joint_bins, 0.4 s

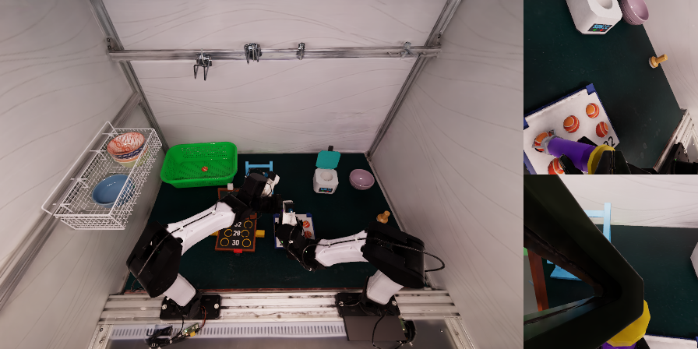R joints 62 96 36 35 54 21, 299 -32 137, 96 10 -26, 10 -100 0, 21. L joints -40 90 61 -9 22 -33, 301 -27 195, 33 -76 -56, -43 -65 63, 0. Camera -129 57 874, 65 0 -76, -1 -100 -1

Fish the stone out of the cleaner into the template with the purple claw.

128 129 128 128 128 128 0 128 128 128 128 128 128 0
